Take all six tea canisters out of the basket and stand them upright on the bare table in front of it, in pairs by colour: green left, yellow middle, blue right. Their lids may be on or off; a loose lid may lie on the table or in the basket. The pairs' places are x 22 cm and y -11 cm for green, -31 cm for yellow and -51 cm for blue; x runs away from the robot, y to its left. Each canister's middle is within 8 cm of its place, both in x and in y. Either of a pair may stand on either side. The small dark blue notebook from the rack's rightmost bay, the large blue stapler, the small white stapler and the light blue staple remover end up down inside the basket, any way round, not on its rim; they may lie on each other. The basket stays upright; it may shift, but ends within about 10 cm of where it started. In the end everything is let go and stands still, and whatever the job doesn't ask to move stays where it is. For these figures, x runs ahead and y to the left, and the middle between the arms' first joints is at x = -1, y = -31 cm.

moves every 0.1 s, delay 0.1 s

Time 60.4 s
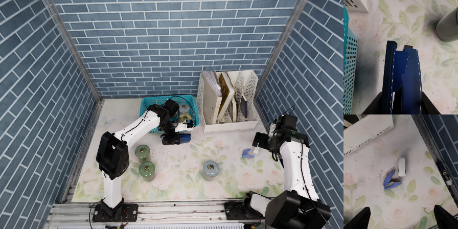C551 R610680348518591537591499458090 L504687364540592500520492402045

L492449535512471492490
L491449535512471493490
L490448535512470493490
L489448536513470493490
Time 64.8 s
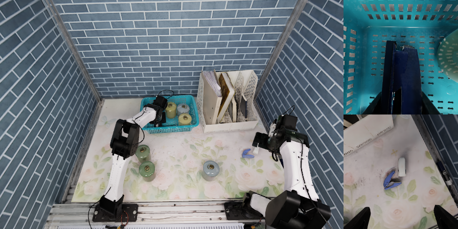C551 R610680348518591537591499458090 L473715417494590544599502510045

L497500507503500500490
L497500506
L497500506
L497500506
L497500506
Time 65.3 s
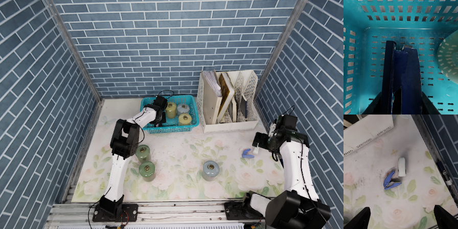C551 R610680348518591537591499458090 L473716417494589545599502510044

L497500506
L497499505
L497499503
L498498502
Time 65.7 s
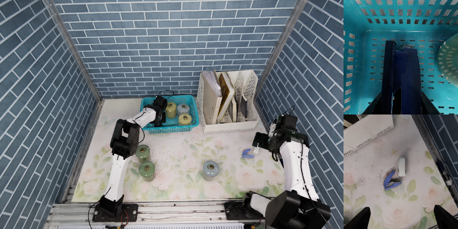C551 R610680348518591537591499458090 L472716418494588546599501510044

L498498501
L499497501
L499497501
L499498501
L499498501
L499498500
L500498500
L500498500
L500498500
L500498500
L500498500
L500498500
L500498500
L500498500
L500498500
R493499498 L500498500500500500530
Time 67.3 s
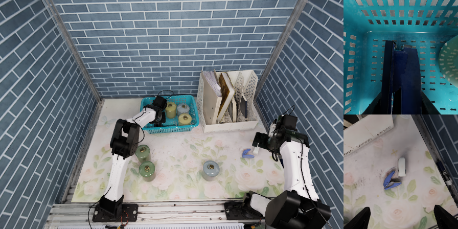C551 R610680348518591537591499458090 L472716418494588546599501510044

R487498496500499500500 L500498500500500500530
R476496490501498500500 L500498500500500500523
R467495483 L501498500
R462496478500499500500 L503498500
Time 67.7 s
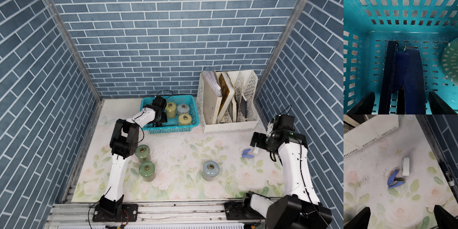C551 R605679348517590540592499462090 L471716418494589546599502511073

R461497476499500500500 L503498500
R463499475498501499500 L503498500
R477501480497503499500 L503498501
R479501480498504499500 L503495500
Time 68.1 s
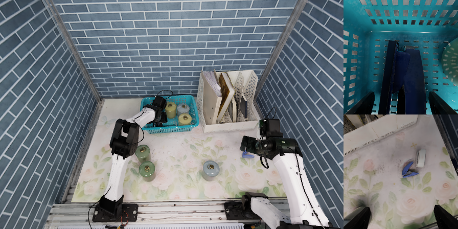C551 R590676343514589544595500469090 L471716418494589546599502511074

R476500481498505498500 L504491499
R466498480499502498500 L504489498
R477498483500504498500 L504490498
R481496487501506498500 L504483498
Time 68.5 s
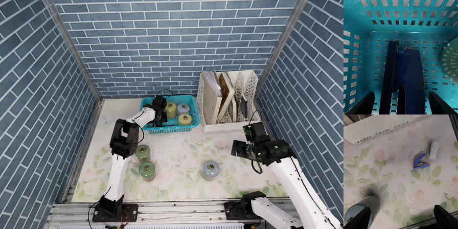C551 R578675338511590543597500475090 L471716418493589545599502511074

R478493491503506498500 L504475497
R468491492503502498500 L503468497
R478491495504504498500 L502470498
R480493502504505498500 L499462496504500499500
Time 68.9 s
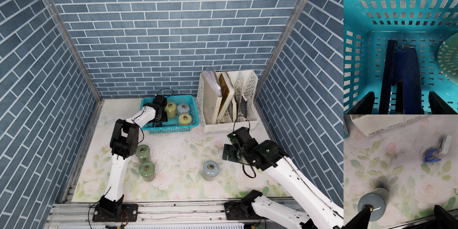C551 R567674335509589545598500479090 L472713417493589544599503510074

R476495508504505497500 L495457494504501499500
R468493512505502497500 L492452492504501500500
R475492511506502498500 L493461493503501500500
R479493519507502499500 L493461491505503500516
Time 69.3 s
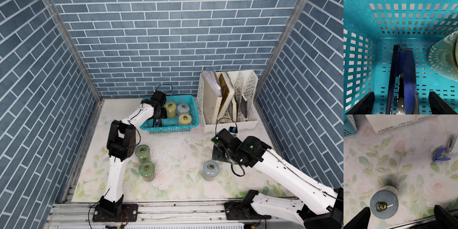C551 R557675336511589544598497481090 L471702416494588547600501510074

R478494527507501500500 L490460490507505501516
R471495534507498500500 L487454487509507501509
R475496528506498500500 L489460491509506500500
R478496531507497500500 L488460492511507500500
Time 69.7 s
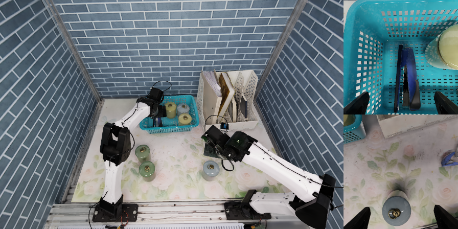C551 R550676342511588546598497481090 L469691412496586551600502506089

R479496536507496499500 L486464490512509499500
R477497543507496499500 L484464486512511500500
R482497536506497499500 L488467492512509499500
R483497537506496499500 L487467492514510498500
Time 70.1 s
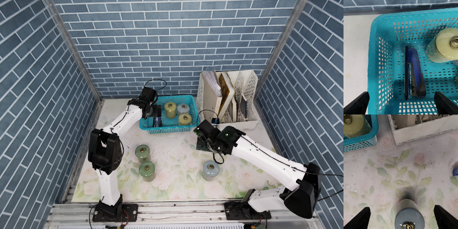C551 R542677351510587548599498484090 L463681407498581559600503500089

R482497539506495499500 L484473487514511497500
R479499545506495499500 L478477480513512497500
R483500536505496499500 L484477488512510497500
R483500536504496500500 L489480492512509497500
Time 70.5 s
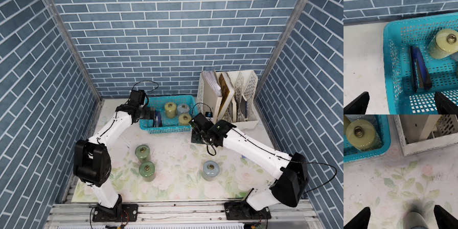C551 R537679362509586551599497487090 L455675401503576565600502493089

R482499538504496500500 L492488492510509498500
R479500545504496501500 L489498486508508498500
R483501535504496500500 L490496490507506498500
R484502535503496500500 L495492495507505498500
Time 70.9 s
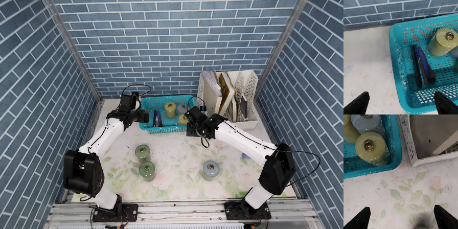C551 R532680373508585553599497490090 L450674396507572569599501488089

R484501537503497500500 L500491499506505498500
R481501545503498501500 L499495497505504498500
R485503535 L499498497504503498500
R485504534 L500496498504503498500
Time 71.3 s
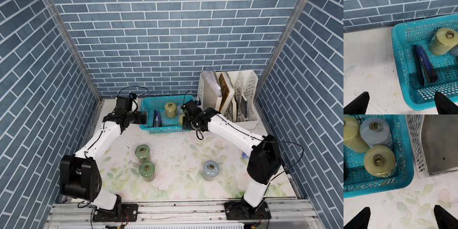C551 R528682384506584554600498492090 L448673395508570571599501487089

R485503535 L502494501504503498500
R484503539 L503494502504503498500
R490506530 L502494502504502498500
R493508523 L502494502504502499500
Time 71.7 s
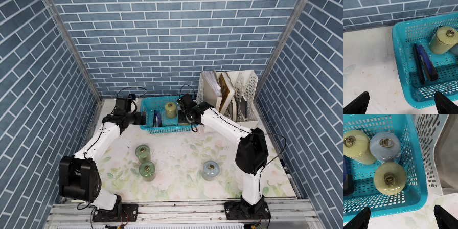C551 R522683395505583556600500492090 L448673394509570571599501486089

R495506518 L502495501503502499500
R494504518 L502497501
R496505515
R498506511
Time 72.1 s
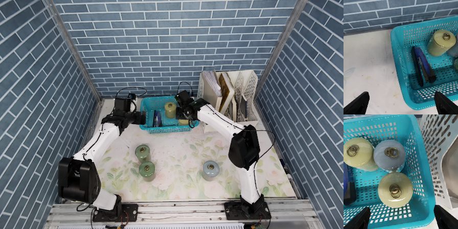C551 R520683401504583556600500493090 L448672395511568573599500485089

R499506509
R499506508
R499505509
R499506510
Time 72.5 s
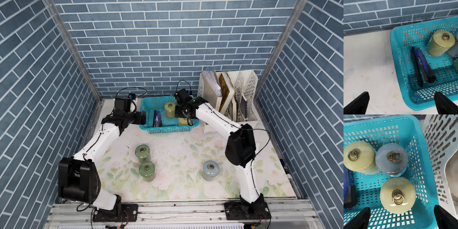C551 R519684404504583556600500493090 L448672395512567573599500484089

R499507509
R500506507
R501506503
R501505502
